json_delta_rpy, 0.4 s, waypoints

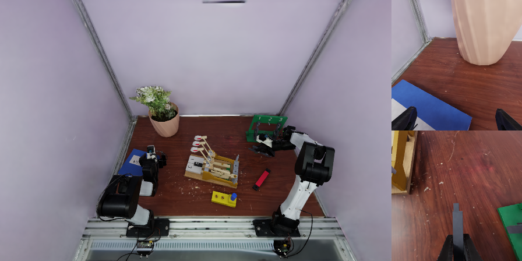R 405 -302 78, 26 71 -66, 95 -30 6, 10. L 358 325 95, 94 19 -28, 17 -98 -9, 86. Camera -123 67 884, 64 1 -77, 0 -100 -1

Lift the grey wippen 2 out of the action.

{"right": {"position": {"x": -12.0, "y": 6.4, "z": -28.2}, "rotation": {"roll": 2.5, "pitch": 2.4, "yaw": 0.9}, "grip": 0.01}, "left": {"position": {"x": 0.1, "y": 0.1, "z": 0.2}, "rotation": {"roll": -0.1, "pitch": -0.1, "yaw": 0.0}}}
